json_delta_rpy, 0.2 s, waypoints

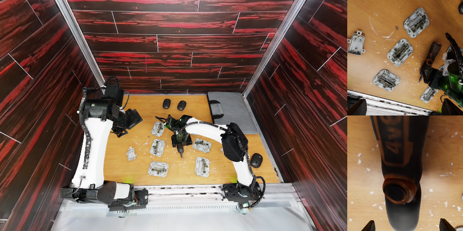R 261 5 55, 0 -2 -100, 9 -100 2, 67. L 253 244 308, 31 -20 -93, 45 -83 33, 76. Camera -109 90 862, 60 -5 -80, -7 -100 1

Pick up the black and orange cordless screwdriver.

{"right": {"position": {"x": 4.0, "y": 4.3, "z": -15.6}, "rotation": {"roll": 1.1, "pitch": -1.0, "yaw": -0.4}, "grip": 0.74}, "left": {"position": {"x": -0.1, "y": 0.0, "z": 0.0}, "rotation": {"roll": 0.0, "pitch": 0.1, "yaw": 0.0}}}
